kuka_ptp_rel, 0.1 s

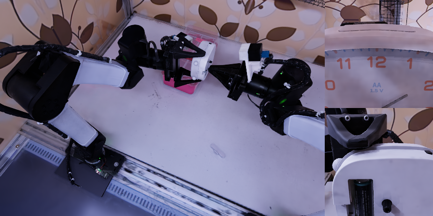R joints 30 96 51 48 -59 5, 296 28 263, 3 100 3, 100 -3 -3, 0. L joints -14 84 36 57 69 -101, 282 71 270, 10 -99 6, 1 6 100, 92. Camera -111 2 701, 47 21 -86, 40 -91 -1

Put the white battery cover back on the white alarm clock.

R: PTP_REL {A1 -0.31, A2 -0.13, A3 -0.19, A4 0.16, A5 -0.38, A6 0.05}
L: PTP_REL {A1 -0.02, A2 0.00, A3 -0.01, A4 -0.09, A5 0.21, A6 0.18}
L: GRIP(51.0)
